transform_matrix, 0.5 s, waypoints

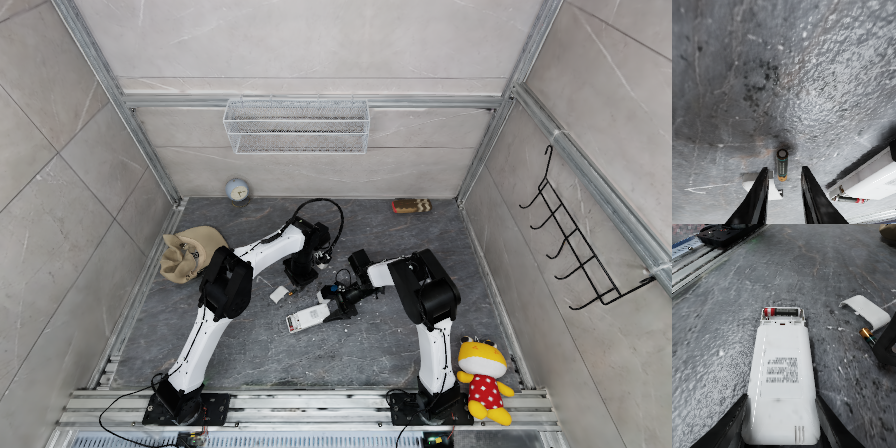R 257 -32 16, -28 81 -51, 94 34 2, 53. L 338 53 30, -13 16 -98, -77 -63 0, 27. Camera -127 -60 893, 64 -1 -77, 0 -100 1
right matrix: -0.194 0.939 -0.284 0.257 0.470 0.343 0.813 -0.032 0.861 0.024 -0.508 0.016; gripper: 0.053
left matrix: 0.620 -0.773 -0.133 0.338 -0.758 -0.634 0.155 0.053 -0.204 0.005 -0.979 0.030; gripper: 0.027

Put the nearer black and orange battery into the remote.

right matrix: -0.178 0.939 -0.294 0.251 0.517 0.344 0.784 -0.039 0.837 -0.012 -0.547 0.004; gripper: 0.041
left matrix: 0.613 -0.779 -0.131 0.338 -0.763 -0.627 0.156 0.056 -0.203 0.005 -0.979 0.014; gripper: 0.028
